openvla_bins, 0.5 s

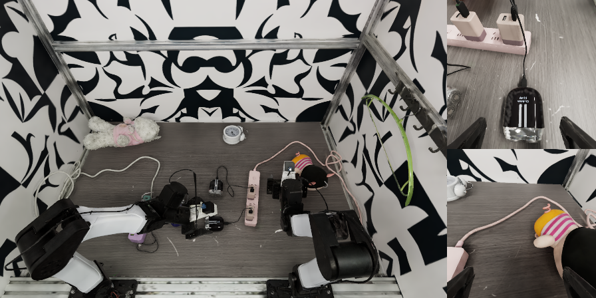R 237 112 943, 14 -45 88, 99 2 -15, 97. L -54 248 862, 76 30 58, 8 84 -54, 77. Camera 891, 0 -63 -78

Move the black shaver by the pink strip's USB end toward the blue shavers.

128 128 128 128 128 128 255 128 128 128 128 128 128 198
